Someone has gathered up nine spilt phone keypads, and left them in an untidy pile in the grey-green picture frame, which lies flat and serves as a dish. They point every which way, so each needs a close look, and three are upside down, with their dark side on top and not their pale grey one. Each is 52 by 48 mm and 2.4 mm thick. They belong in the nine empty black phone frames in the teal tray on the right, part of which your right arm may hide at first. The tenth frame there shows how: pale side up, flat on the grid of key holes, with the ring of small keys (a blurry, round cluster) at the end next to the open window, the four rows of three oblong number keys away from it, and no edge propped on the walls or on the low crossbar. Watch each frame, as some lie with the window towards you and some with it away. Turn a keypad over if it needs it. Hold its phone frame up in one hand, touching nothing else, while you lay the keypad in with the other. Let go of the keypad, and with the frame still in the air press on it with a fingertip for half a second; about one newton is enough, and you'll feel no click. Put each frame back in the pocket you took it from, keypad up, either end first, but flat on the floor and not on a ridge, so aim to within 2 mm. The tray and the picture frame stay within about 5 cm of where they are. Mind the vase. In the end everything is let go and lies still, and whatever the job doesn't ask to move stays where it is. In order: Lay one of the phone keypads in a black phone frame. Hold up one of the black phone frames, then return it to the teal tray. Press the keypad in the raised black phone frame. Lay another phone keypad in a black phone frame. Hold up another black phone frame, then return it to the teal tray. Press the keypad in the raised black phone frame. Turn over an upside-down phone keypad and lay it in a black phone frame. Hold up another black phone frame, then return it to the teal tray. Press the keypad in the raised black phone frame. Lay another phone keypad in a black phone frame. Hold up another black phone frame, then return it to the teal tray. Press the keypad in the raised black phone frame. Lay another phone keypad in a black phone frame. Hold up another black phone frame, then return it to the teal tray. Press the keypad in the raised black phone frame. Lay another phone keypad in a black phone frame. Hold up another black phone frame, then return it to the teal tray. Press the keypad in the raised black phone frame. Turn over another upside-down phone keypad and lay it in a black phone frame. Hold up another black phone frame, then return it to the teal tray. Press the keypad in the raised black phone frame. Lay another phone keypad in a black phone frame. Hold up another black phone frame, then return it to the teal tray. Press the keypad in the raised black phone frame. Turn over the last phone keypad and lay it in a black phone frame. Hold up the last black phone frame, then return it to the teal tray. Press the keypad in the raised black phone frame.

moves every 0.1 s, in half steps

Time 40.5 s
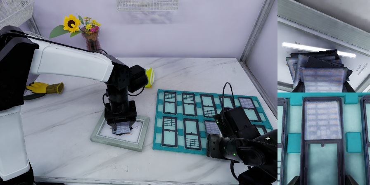C543 R560637332504584554599503488054 L480629350500600496598501519047

R504472500
R504472505
R504474509507502500490
R501478514509502501490 L500498500500500500507
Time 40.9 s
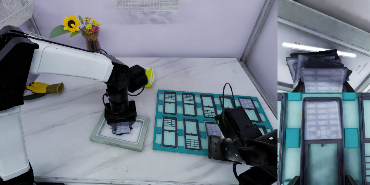C543 R561637330505586551599501488054 L480629350500600496598500518047

R498478515511500502490 L500494500
R499478518511502502490 L498488499
R499478518511502502490 L498480499
R498478520511502502490 L500474500500488500500
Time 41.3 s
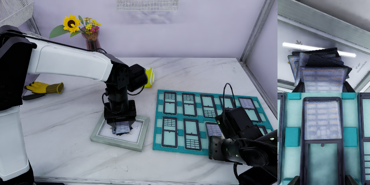C543 R561637330505586551599501488054 L480628349500600496598500518047

R496480519511500502490 L502470501500476500500
R496482519511500502490 L501466498499462502500
R498486515509500501490 L501464494499454502500
R499490513507500500490 L501460491497448501500
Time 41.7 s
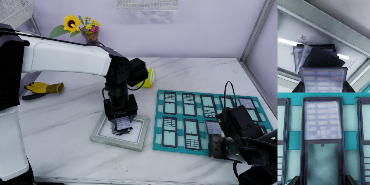C543 R560635331504584553599502488054 L481623350502600497594499533047

R498492511 L503456488496444502500
R499494506 L502468489498458503500
L504472486498460503500
L501478482497464505500
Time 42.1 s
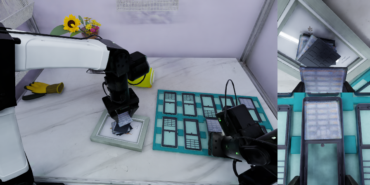C543 R560634332505583555599502488054 L481617349503600497585499552047

L502476485497464505500
L502480489498472503500
L499482490498474503500
L500484488498474503500
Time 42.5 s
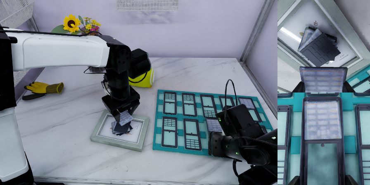C543 R560634332505583555599502488054 L482615349503600497578499563047

L503480488498472503500
L504484489499476502500
L502486489499474502500
L500486488498470503500
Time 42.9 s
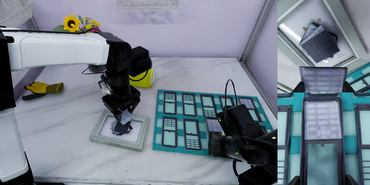C543 R560634332505583555599502488054 L482612348503600498570499572047

L501488491498476503500
L502490492498484503500
L500496493498490503500
L498500492498494503500
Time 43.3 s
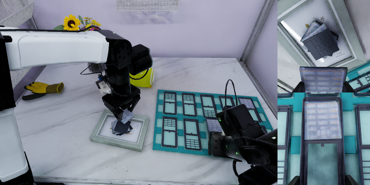C543 R560634332505583555599502488054 L482611348504600498564499577047

L498502492
L498502492
L500502493
L499502495
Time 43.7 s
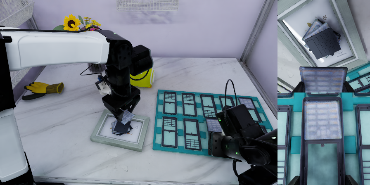C543 R560634332505583555599502488054 L482611347503600497563500577047

hold
hold
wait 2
R501508498497500501490
R503514499495500501490
